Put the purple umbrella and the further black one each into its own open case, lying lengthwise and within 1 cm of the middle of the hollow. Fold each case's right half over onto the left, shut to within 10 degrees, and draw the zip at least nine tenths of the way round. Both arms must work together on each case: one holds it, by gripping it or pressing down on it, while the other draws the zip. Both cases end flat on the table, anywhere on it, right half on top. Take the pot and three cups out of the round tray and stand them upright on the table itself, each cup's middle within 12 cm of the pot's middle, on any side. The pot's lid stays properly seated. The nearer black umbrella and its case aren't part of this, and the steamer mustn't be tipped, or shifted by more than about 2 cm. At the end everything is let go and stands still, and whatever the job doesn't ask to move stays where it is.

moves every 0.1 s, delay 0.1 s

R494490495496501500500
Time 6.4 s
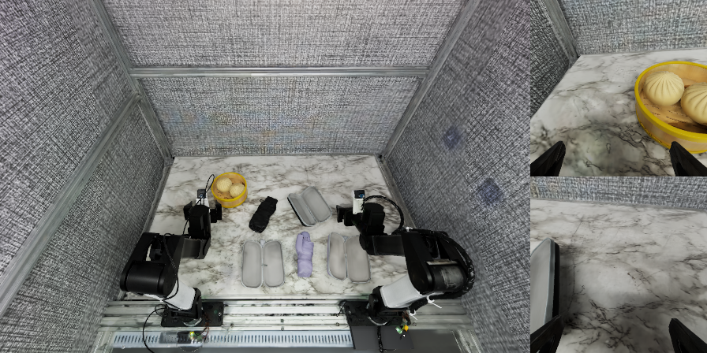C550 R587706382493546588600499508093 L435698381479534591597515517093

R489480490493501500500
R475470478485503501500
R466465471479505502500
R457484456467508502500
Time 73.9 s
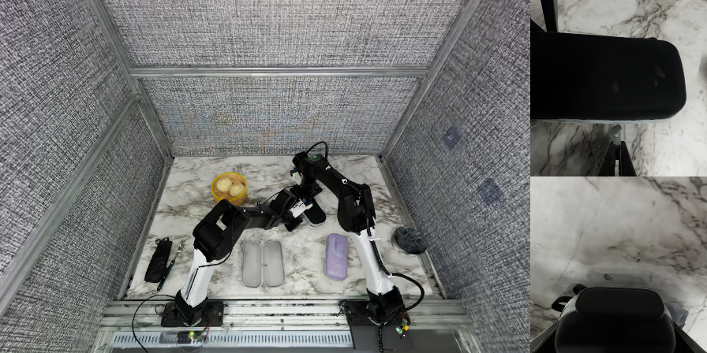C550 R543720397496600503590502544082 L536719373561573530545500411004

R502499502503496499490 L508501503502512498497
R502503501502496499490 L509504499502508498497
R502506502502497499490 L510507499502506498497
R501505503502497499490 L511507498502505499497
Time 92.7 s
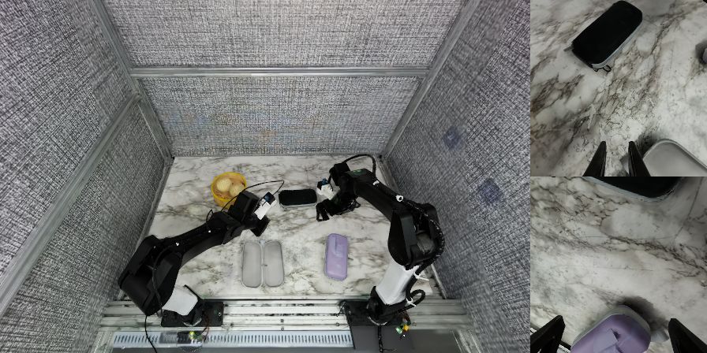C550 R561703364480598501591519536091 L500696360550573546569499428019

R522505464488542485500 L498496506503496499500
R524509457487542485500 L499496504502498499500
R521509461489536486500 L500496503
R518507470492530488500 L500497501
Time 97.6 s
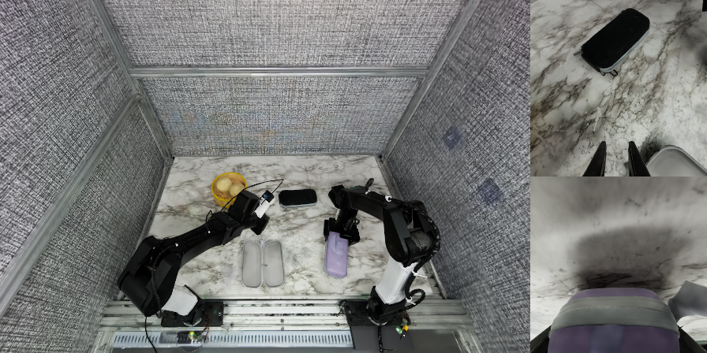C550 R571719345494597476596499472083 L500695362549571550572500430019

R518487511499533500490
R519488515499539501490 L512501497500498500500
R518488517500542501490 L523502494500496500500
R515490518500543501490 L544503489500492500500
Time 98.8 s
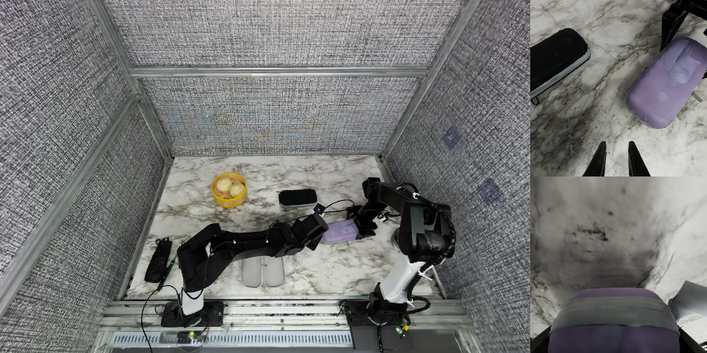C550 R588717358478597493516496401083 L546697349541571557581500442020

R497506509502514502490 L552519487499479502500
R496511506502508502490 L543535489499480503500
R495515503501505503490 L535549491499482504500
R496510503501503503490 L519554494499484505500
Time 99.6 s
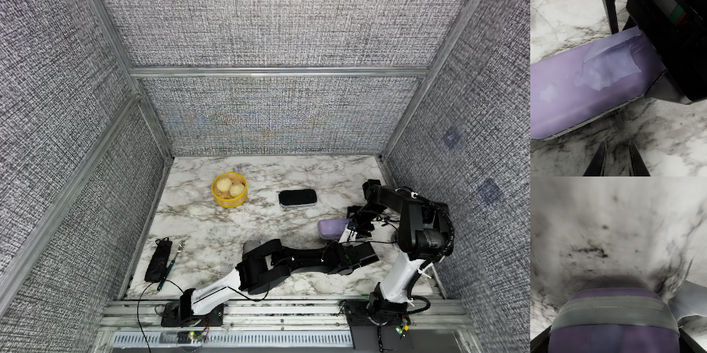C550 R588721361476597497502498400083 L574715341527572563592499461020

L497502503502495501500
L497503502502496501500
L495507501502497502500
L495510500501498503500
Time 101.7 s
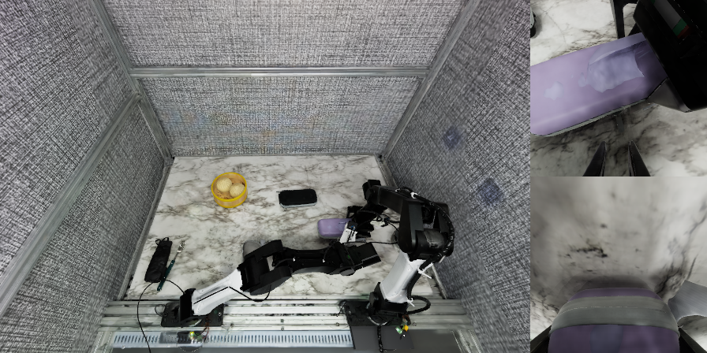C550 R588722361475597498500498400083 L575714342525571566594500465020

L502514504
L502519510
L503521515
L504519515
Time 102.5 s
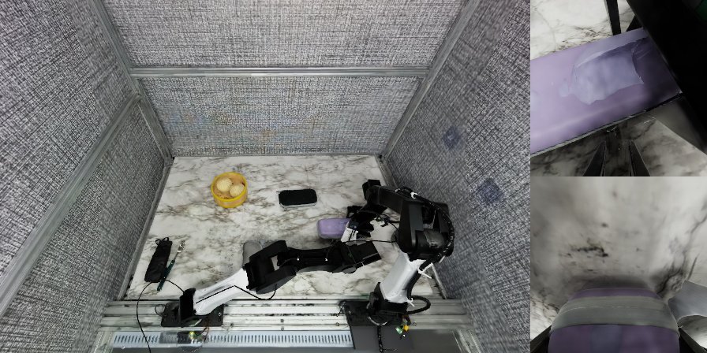C550 R588722361475597498500498400083 L577719345523571566594501466020

L503505504
L502506503
L502506503
L502506503499501499481
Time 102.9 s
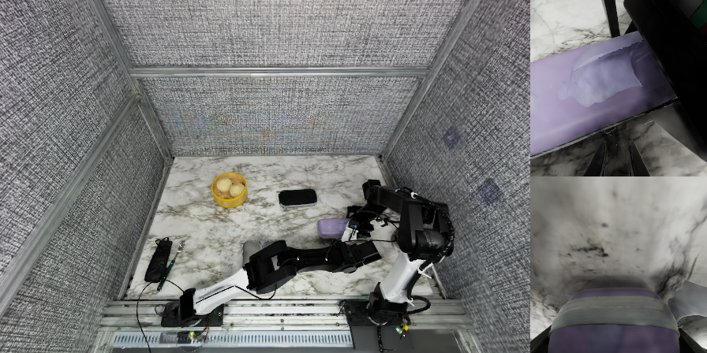C550 R588722361475597498500498400083 L577719345523571566594501466020

L501504503499500499481
L501502502500500499493
L501502502500500499494
L501502502500500499495
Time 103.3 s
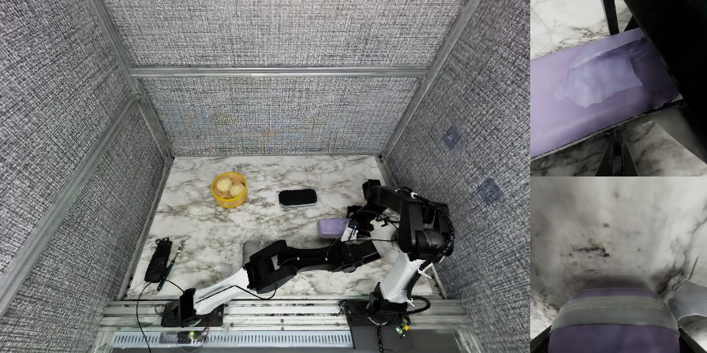C550 R588721361475597498500498400083 L577720345524571566594501465007

L501502501500500499495
L500502501
L499502501
L499502501
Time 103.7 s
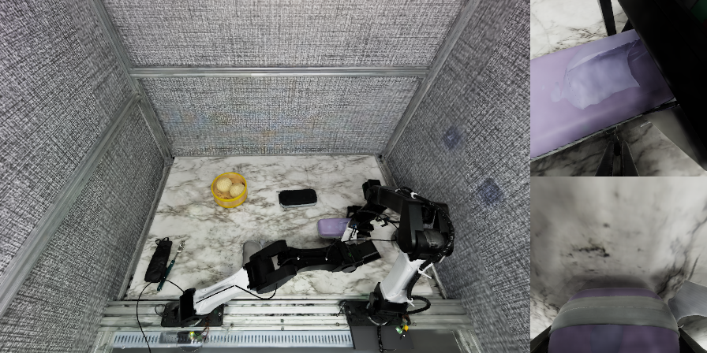C550 R588721362475597498500498400083 L578720345525571566593500464006

L498502501
L498502501
L497502501
L497502501
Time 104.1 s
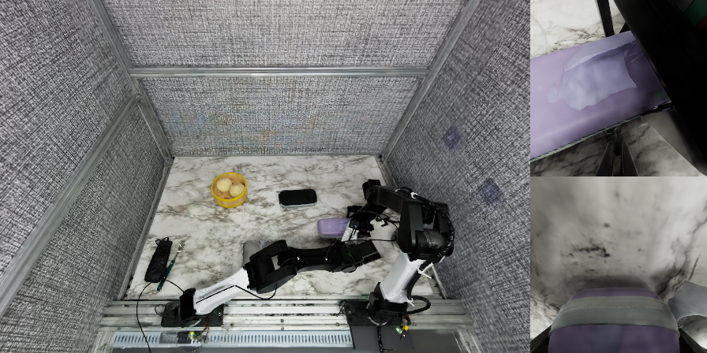C550 R588721362475597499500499400083 L578720346526571566593499464006

L497502501
L496502501
L496502501
L496502501
L496502500
L496502500
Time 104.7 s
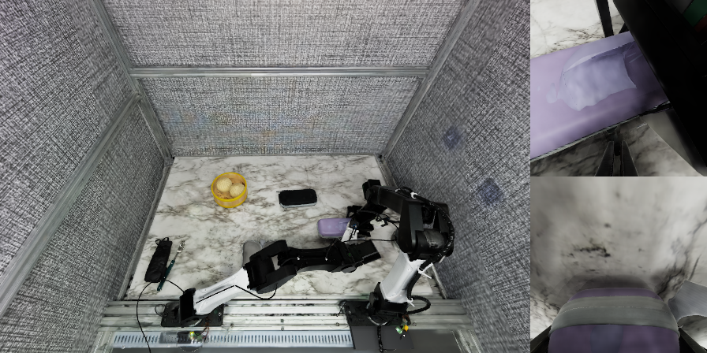C550 R588721362475597499500499400083 L579720346526571566593499464006

R500492499 L496494500
R500484499 L496486500
R500484499 L489486500
R499485499 L482486499
R499486498 L468486497500504502496
R498487498499499501490 L460485496500508501497
R501487500500495501490 L460485496500509501497
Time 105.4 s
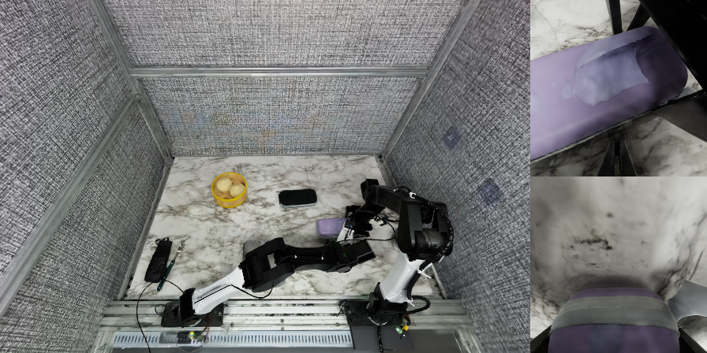C550 R586721361475597498502498400083 L573719345527571565593499463004

R506487503501492500490 L467487497501507501497
R512488507501482498490 L476488500501503501497
R513489509501473498490 L481489500
R513492507499468499490 L484491497500503502497
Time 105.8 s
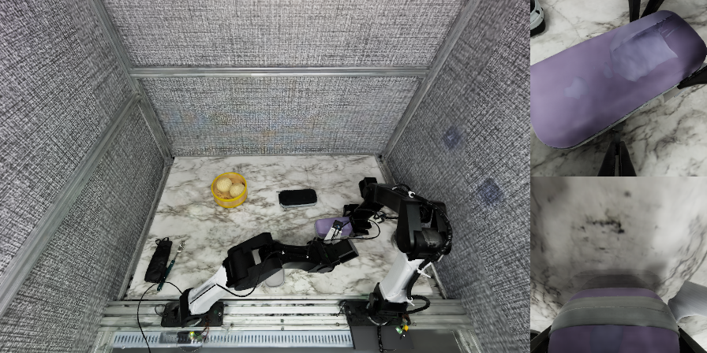C550 R585720363475597497510499401083 L563718345532570564590498457004

R512494502498465499490 L485492493500507502497
R510494498497462499490 L486490492500510502497
R508493495496461499490 L489489493500511501497
R506493493496460500490 L494488495500512501497
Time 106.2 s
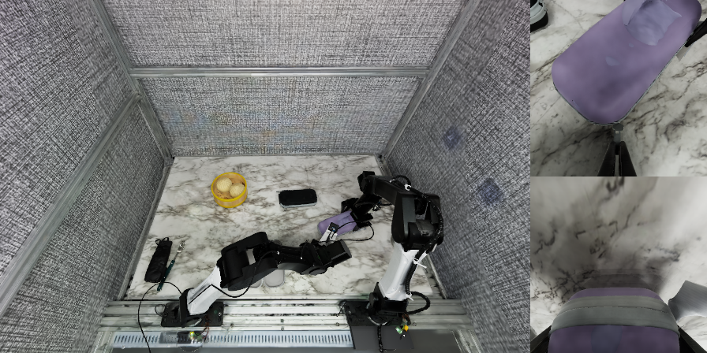C550 R587720368478597493539502408083 L559719343535571561587499451004

R505493492495460500490 L499488494500513501497
R504493492495460500490 L504488491501514501497
R504493493495460499490 L506487489501515501497
R503492493496461499490 L507487487501515501497
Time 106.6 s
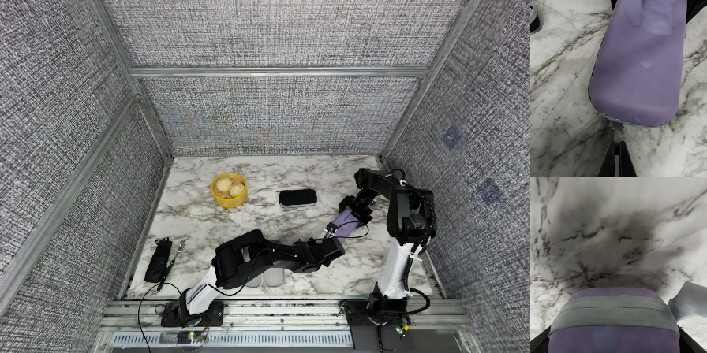C550 R587720370483597485569501427083 L557719343541571557582500442004

R503492492495461499490 L508486485500515500497
R504492492495462499490 L508486484500515500497
R504493492495462499490 L509486483500515500497
R506493491496461499490 L509487485500514500497
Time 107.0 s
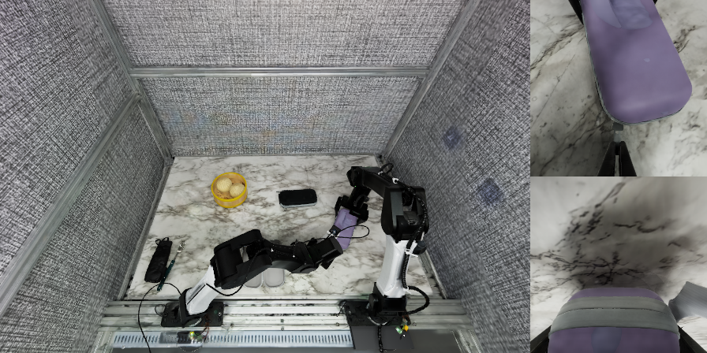C550 R585720370489597480589501455083 L559719340547571552573501432004

R509493492496460498490 L510486486500514499497
R510493492497459497490 L513486489500513499497
R512494492497459496490 L514487492500513499497
R514495492497458495490 L523487494500513500497
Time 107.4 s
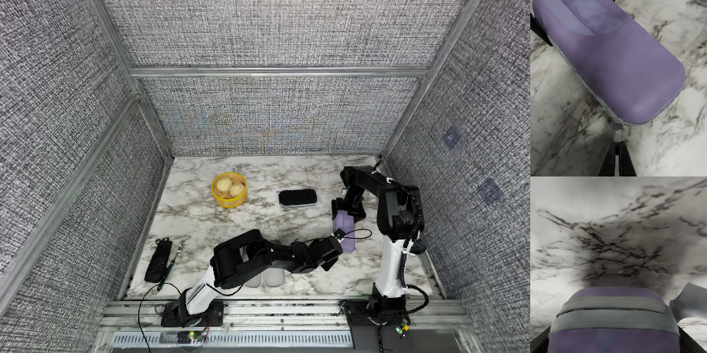C550 R581719368493597477599503485083 L563719337554571545563501422004

R517495492498457494490 L532488495500513500497
R520495491499456493490 L542488499500512499497
R519495490499457492490 L546488500500513499497
R517493492500468493490 L535487510501520499497
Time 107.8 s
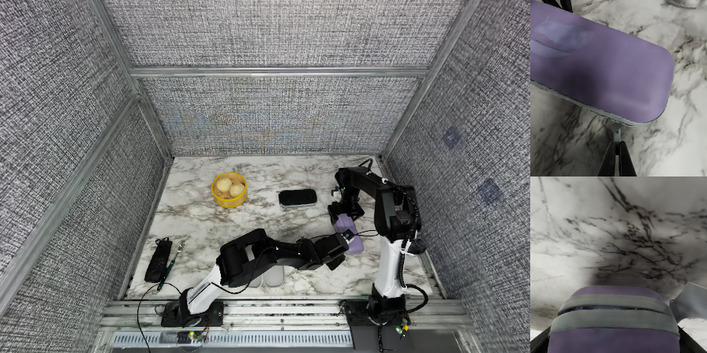C550 R581720366501597476598504521083 L571719337559572537553500415004

R515492496500479495490 L521487520502527499497
R511491497499489496490 L507487523502524499497
R509491496499493497490 L501487522502519499497
R508495495499495497490 L503491510502512498497
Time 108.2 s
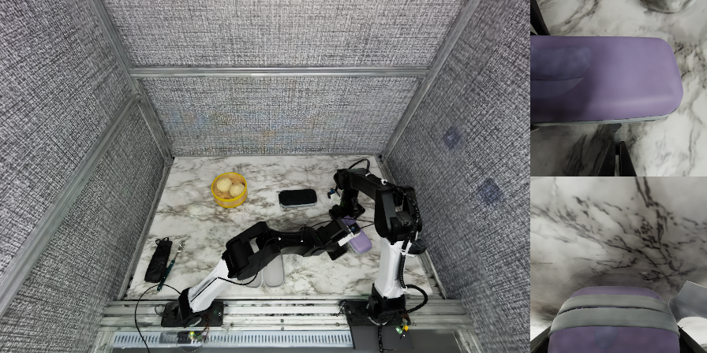C550 R583720366508597478592502539083 L575719344564573524536500407004

R508499495498496497490 L507496503502508498497
R509503495498497497490 L509499499502505498497
R508506495498497497490 L509502498502503498497
R507505495498498498490 L512501496502503499497
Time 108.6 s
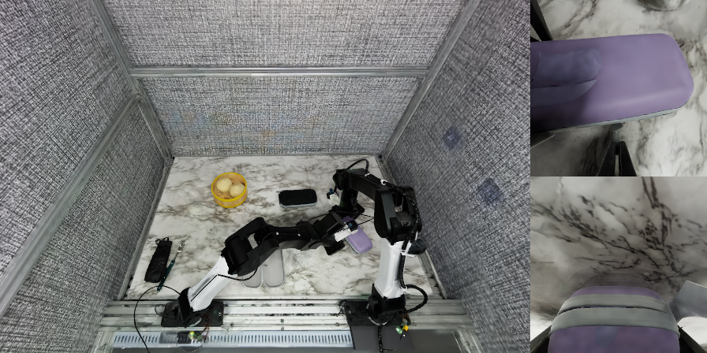C550 R583720366509597478591501542083 L575719346567572520530499405004

R506504496498498498490 L514501495502502499497
R506503496 L513500496502502500497
R504503496 L511499495
R503502495 L509499494
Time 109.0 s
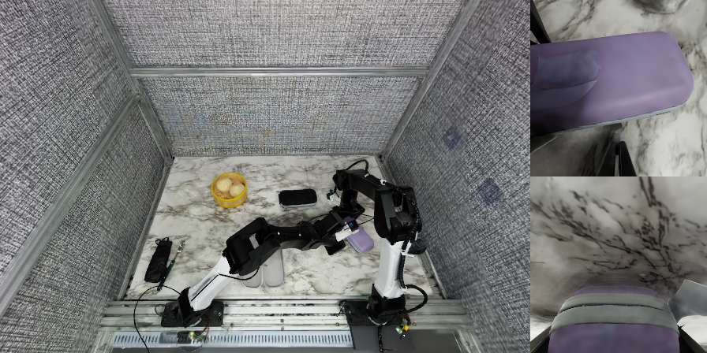C550 R584721366511597479590499544083 L576719346568571519529499404004

R503502495 L508499494
R502502495 L508499494
R502502495 L508499494
R502502495 L507499495
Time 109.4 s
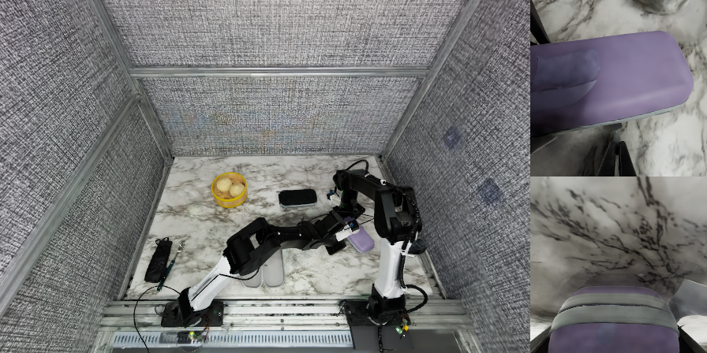C550 R585721366512597479590499544083 L577719346568571519529498404004

R500501495 L505499497
R499501496 L503499498
R499501496 L503499498
R499501496 L503499498
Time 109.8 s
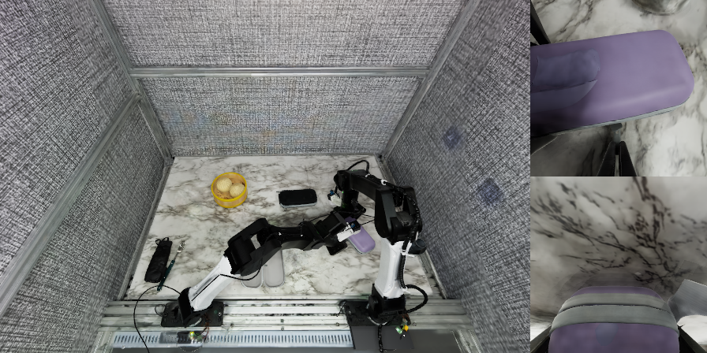C550 R586721366512597479590499544083 L577720346567572520529499404004

R499501496 L502499499
R499501497 L502499499
R499501497
R499501497
R499500497
R499501497
R499500497
R499501497
R499500498
R499501498
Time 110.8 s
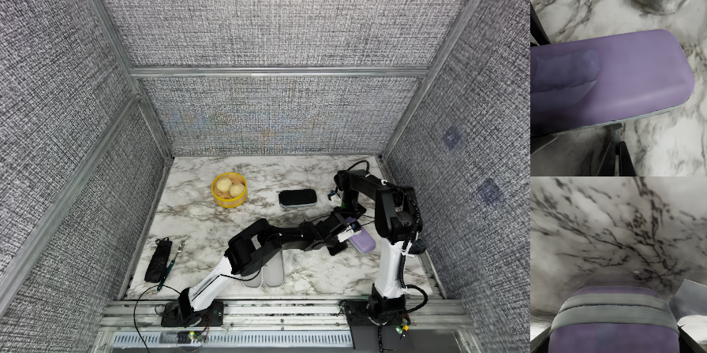C550 R586721366513597478590498544082 L578720346567572520528500404004

R499500498
R499500498
R499500498
R499500498 L500499500500500499514
R499500498 L500499500500500499507
hold
R501500505 L500495501
R502500507503499499490 L501492501
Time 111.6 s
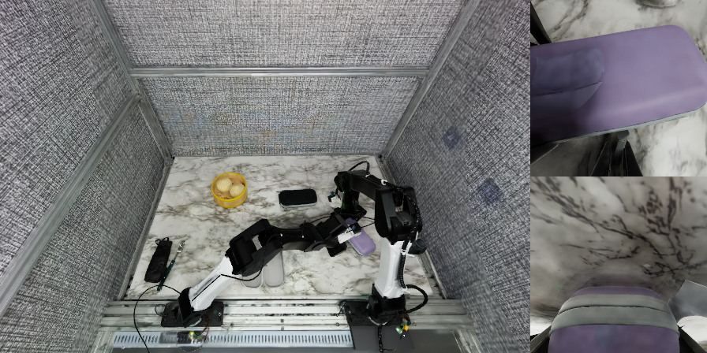C550 R585721363511596475590501543083 L578721346566572520527501404011

R502500507503499499490 L500493501
R501500507503499499490 L500493501
R501500507503499499514 L500493501
R501500507503499499511 L500493501
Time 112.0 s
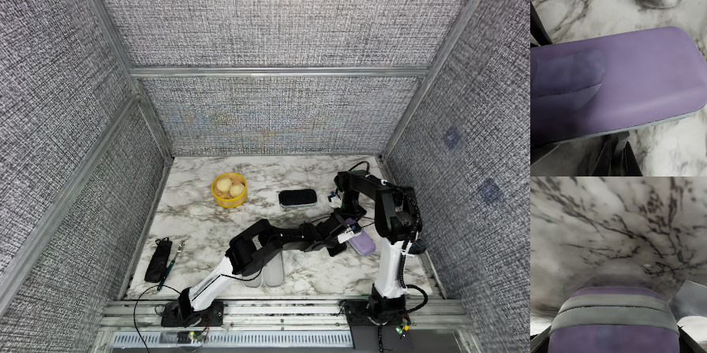C550 R585721363511596475590501543083 L578721346567572520527501404011

R501500506503499499508 L500493500
R500500507503499500500 L500493500
R500500507503499500500 L501493500
R500500507503499500500 L501492501
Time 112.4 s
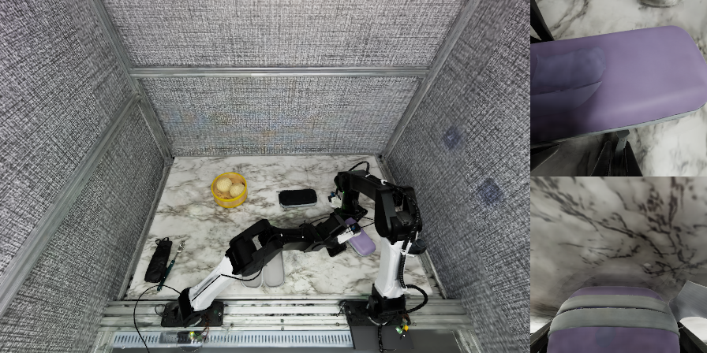C550 R586721363511596474590501543091 L578722346566572520528501404011

R499490509503500500500 L501492501
R498480510 L501492501
R496462514 L501494500
R495448513 L501497500
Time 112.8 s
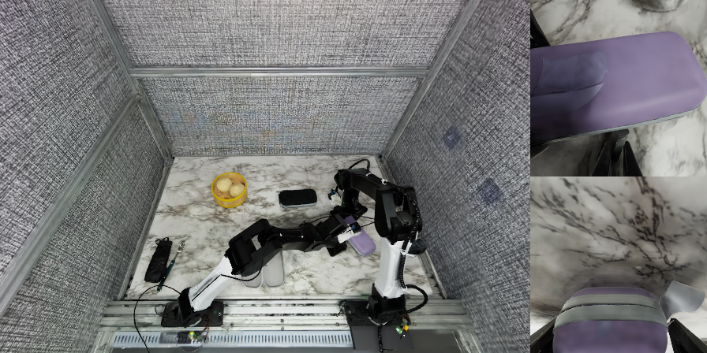C550 R585719366511597478590500543091 L578720346567571520528501404011

R512452509506500503500
R529465502510500506500
R545480493516500510500
R553482498524500513500
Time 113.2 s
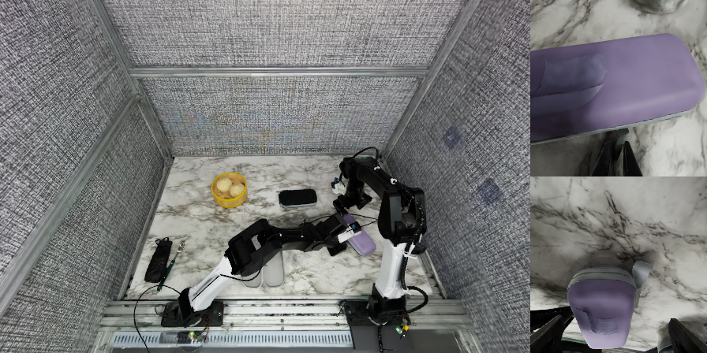C550 R589707371509598485590499543091 L578720346567571520528501404011

R546486493531498515500
R536489489535495515500
R527493477536494516500
R523493474538493515500
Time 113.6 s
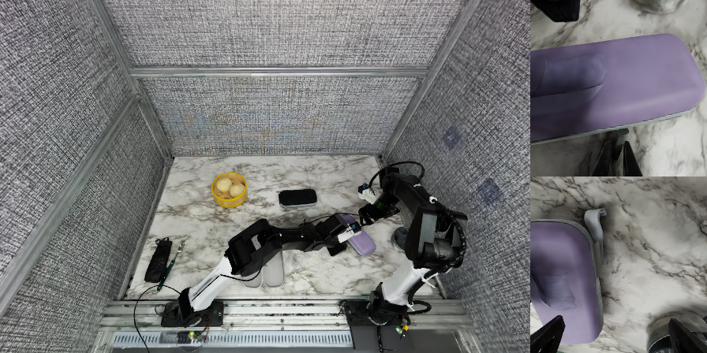C550 R607706360495600506593502538091 L578720346567571520528501404011

R511494473538493514500
R500495473536492512500
R479497477531492509500
R465498480526492507500
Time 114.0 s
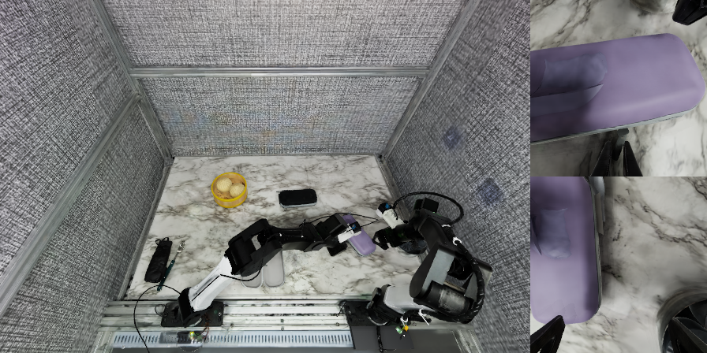C550 R612708344482593533593505536091 L578720346567571520528501404011

R463497487520493505500
R469496491516495505500
R481495500512497504500
R489495504509498503500
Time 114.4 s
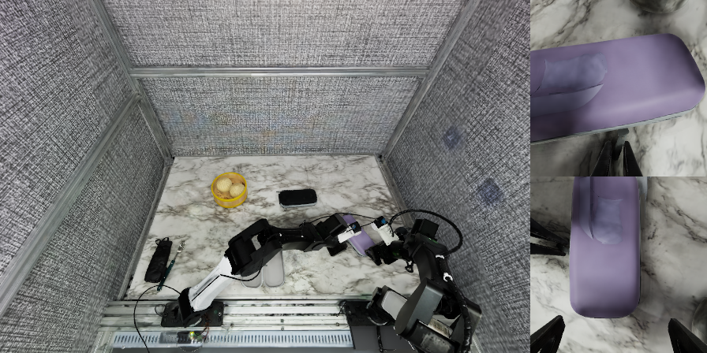C550 R602710336477586546591502541091 L578720346567571520528501404011

R494494507507499502500
R496494508506499502500
R495494507506499502500
R496495506505499502500
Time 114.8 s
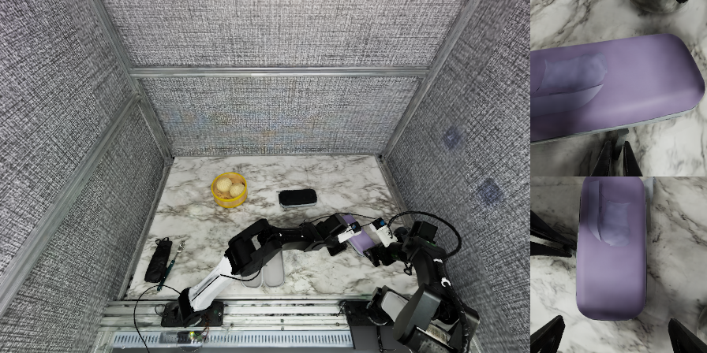C550 R601710337476584548591502542091 L578720346567571520528501404011

R496496505504499502500
R498497503503500502500
R498498502
hold
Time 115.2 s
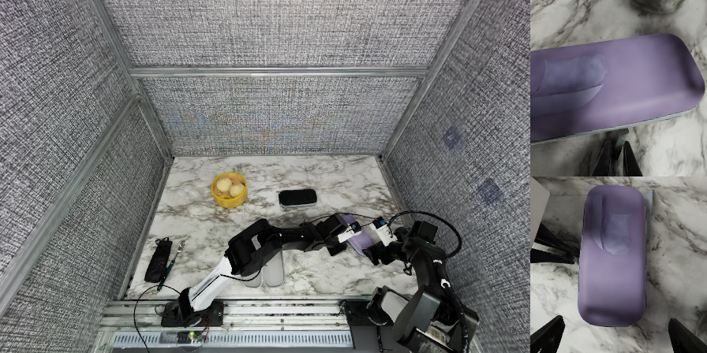C550 R600709338474582551590501543091 L578720346567571520528501404011

hold
hold
hold
R498506500 L500501500
R496512501499501499500 L500502499
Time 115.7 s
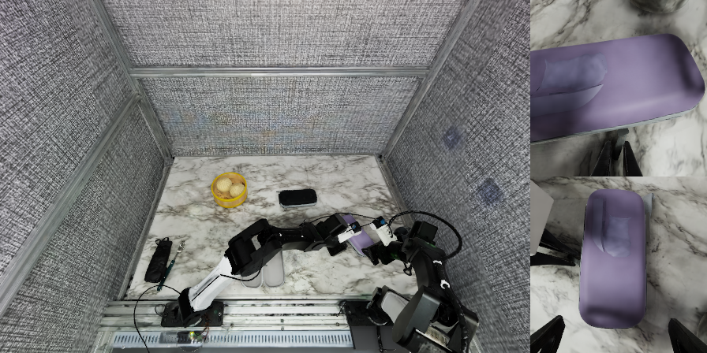C550 R600708338474581552590502543091 L578720346567571520528501404011

R494518504 L500503498
R495520508 L500504498
R500519512500503498500 L500504498
R503517514501504497500 L500504498
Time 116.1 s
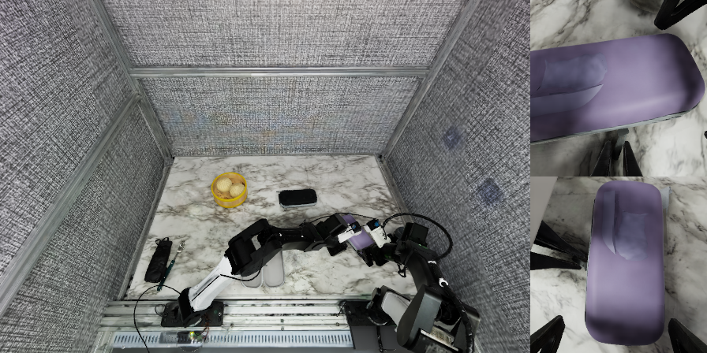C550 R596714339472581550589504545091 L578720346567571520528501404011

R504516515501504497500 L500504498
R502516514501503497500 L500504498
R502514512500502497500 L500504498
R502512509500502497500 L500504498
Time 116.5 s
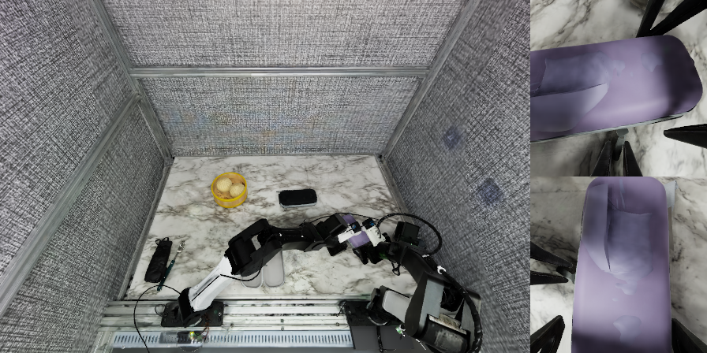C550 R595719342473581551590503543091 L578720346567571520528501404011

R503507506500502498500 L500504498
R504504503500502498500 L500504498
R504503501 L499504498
R504503501 L499504499
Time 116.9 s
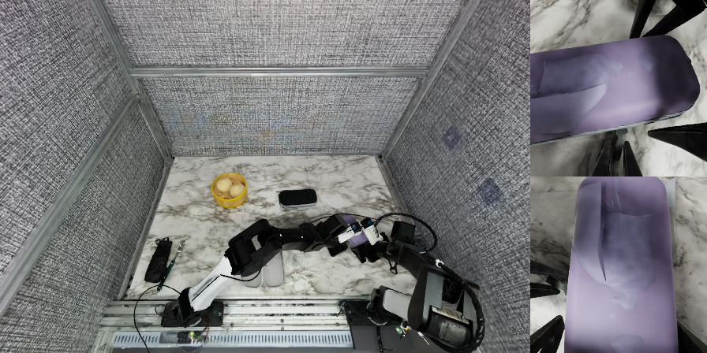C550 R595721344473581552590503543091 L578720345568571521528501404011

R504503500 L498504499
R504503500 L498504499
R504502500499501498491 L498504499500500501495
R503502500500501498491 L498504499500500501495
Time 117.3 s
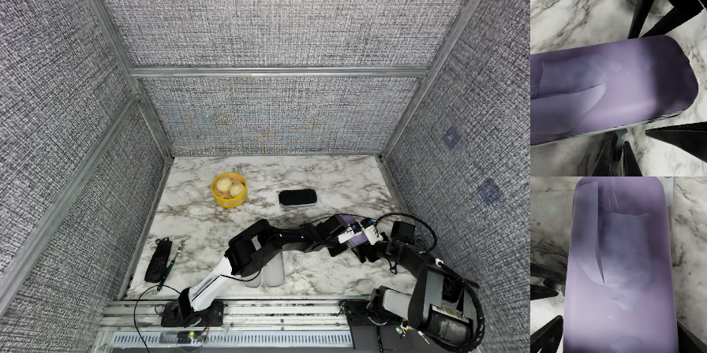C550 R595721344474581552591502542090 L579720345568570521528501404009

R502501500500501498482 L498503500500500501494
R500501499500500499482 L498503501
R500501499500500499482 L498502501
R500501499500500499491 L498503500
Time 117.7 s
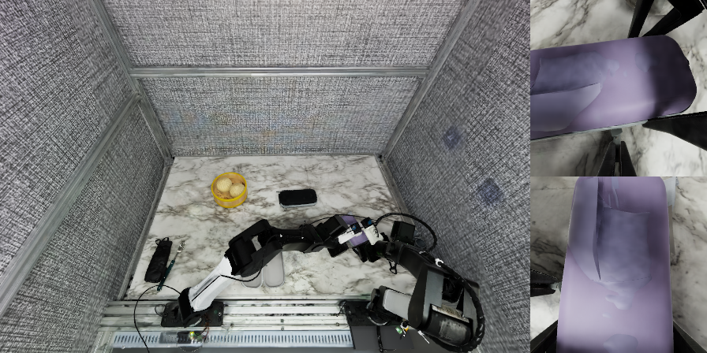C550 R595721344475582552591501542083 L579720345568570521528501404004

R500501499499500500491 L498502500
R501501499499500500491 L498502500
L498503500
L498503500
L498502500
L499502499
L499502499
L499502499
L499502500
L499502500
L499502499
L499502499
L499502499
L499502500
R500492499 L498494500
R500484499 L499486500
R499484500 L495486505
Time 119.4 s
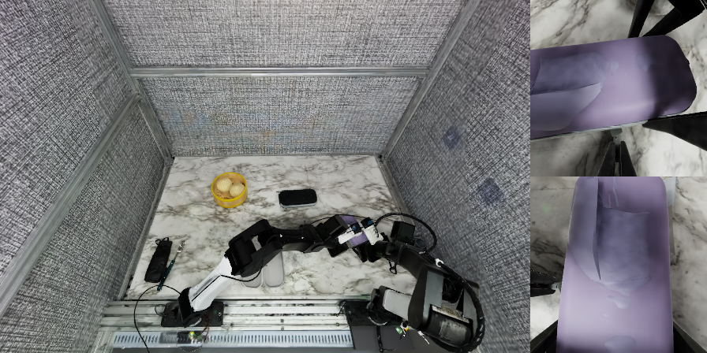C550 R595721344475582552591501542083 L579720345568570520528501404004

R499486503501498500490 L492486513
R499487505503491500490 L484487519501492501497
R498488504504483500490 L475487525502485500497
R497489502504476500490 L469487533502488500497
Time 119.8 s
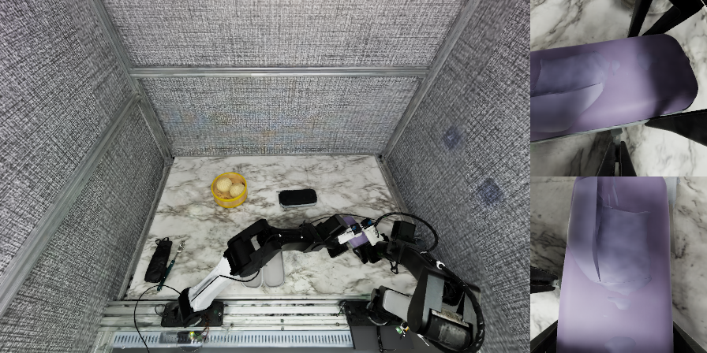C550 R595720342473584547589503545083 L577719343568571518527498404004

R499489500505475500490 L467488542503492500497
R502488499505477499490 L468488550503502500497
R500489497505477499490 L466488554504510499497
R497489496505476499490 L468488550504515500497
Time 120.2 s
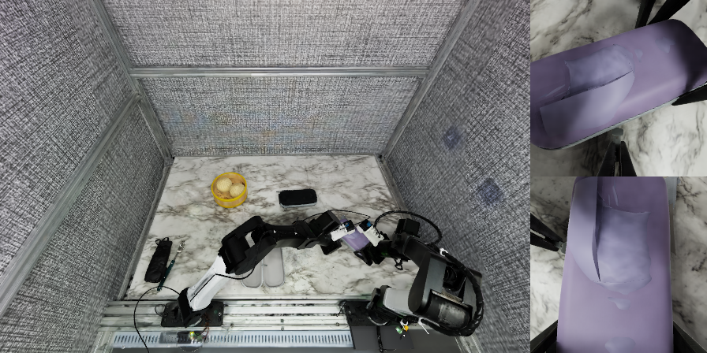C550 R595720341463584541579505561083 L571719347568572515524497403004

R494490494505475500490 L473488544505518500497
R491491492505473501490 L487488534505521500497
R492492491504474501490 L501489524505525498497
R493494489503473500490 L508493518503529498497
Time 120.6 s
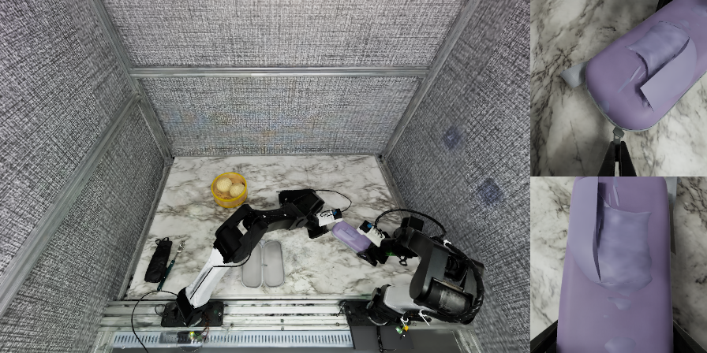C550 R595719340456583535566503575083 L563717359568573504507499400004

R492494487502472500490 L508494516502532497497
R490494487502473501490 L507494511502531497497
R489494486501474502490 L506495503501530498497
R488494485499480503490 L501496494500526499497
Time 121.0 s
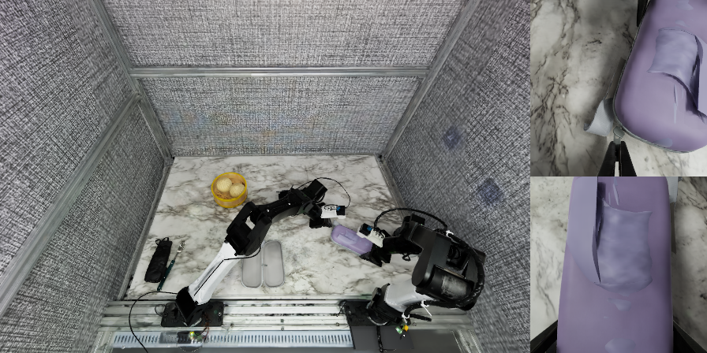C550 R595719339451583527548500588083 L568717364567573485477502403004

R489494485498485503490 L497496489499521499497
R488498485497489503490 L490501487498513499497
R489502487497493504490 L489505488498507499497
R491505490498495503490 L491507492498504498497
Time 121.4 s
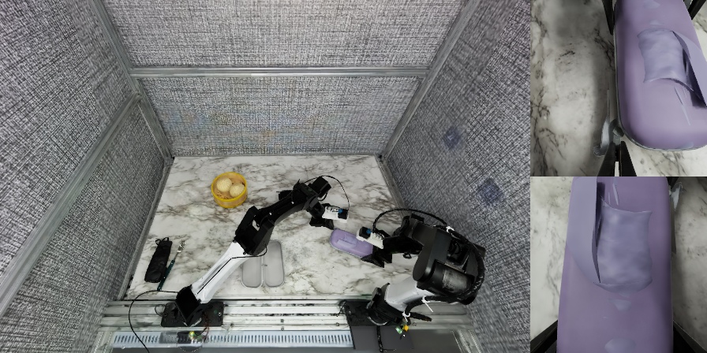C550 R595720337449583520536500593083 L568718360563573472458501409004

R492504495500497504490 L492503497
R493499500502499504490 L493498500
R493499500501499504490 L492498497
R493499500501500504490 L494498498
